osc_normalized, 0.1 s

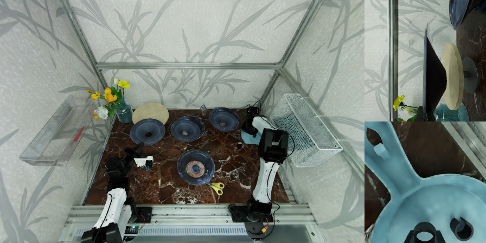R 497 -432 31, 28 -33 -90, -64 -77 8, 22. L 295 264 196, 91 -42 -6, -5 2 -100, 2. Camera -116 47 890, 64 0 -77, 0 -100 0

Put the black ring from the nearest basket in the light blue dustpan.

[-0.002, -0.006, -0.016, 0.004, 0.009, -0.010, 0.63, 0.000, 0.000, 0.000, 0.000, 0.000, 0.000, 1.00]
